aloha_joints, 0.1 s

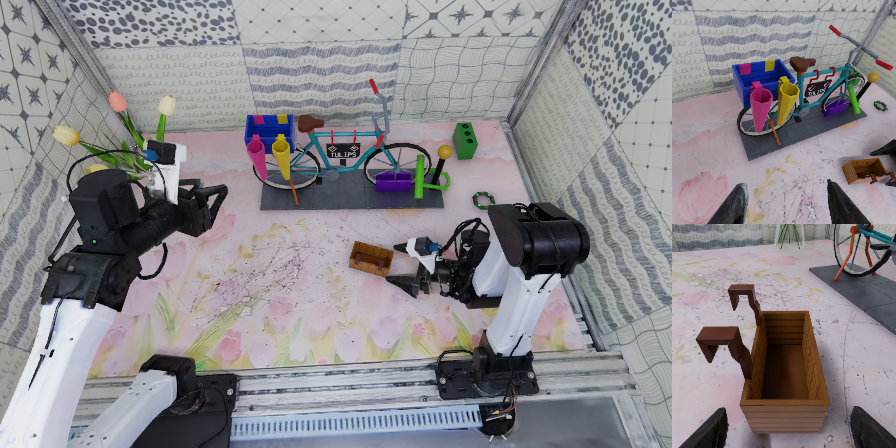R joints -1 112 13 63 -65 -33, 259 -152 34, 34 91 -26, 94 -35 0, 76. L joints -10 48 55 -30 19 0, 288 206 319, 79 -47 -39, -45 -88 16, 49. Camera -117 2 858, 51 -2 -86, -5 -100 -1
[-0.170, 0.839, 0.953, -0.518, 0.338, 0.000, 0.56, -0.022, 1.946, 0.233, 1.105, -1.133, -0.575, 0.87]

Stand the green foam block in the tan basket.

[-0.170, 0.839, 0.953, -0.518, 0.338, 0.000, 0.57, -0.085, 1.871, 0.223, 0.938, -1.180, -0.683, 0.87]
